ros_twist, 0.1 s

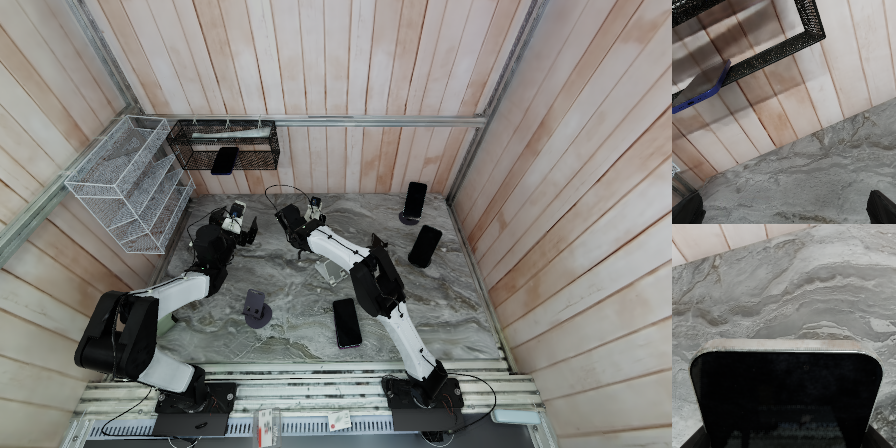R 496 3 118, 74 -16 -65, -28 -96 -9, 71. L 462 229 227, 99 -10 -9, -13 -91 -39, 93. Camera -128 -63 888, 64 -1 -77, -2 -100 0

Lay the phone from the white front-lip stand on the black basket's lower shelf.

right_twist: {linear: {x: -0.082, y: 0.080, z: 0.103}, angular: {x: 1.13, y: 0.46, z: 0.57}}
right_gripper: {position: 0.030}
left_twist: {linear: {x: -0.218, y: -0.136, z: -0.059}, angular: {x: 0.58, y: -0.17, z: -0.08}}
left_gripper: {position: 0.093}
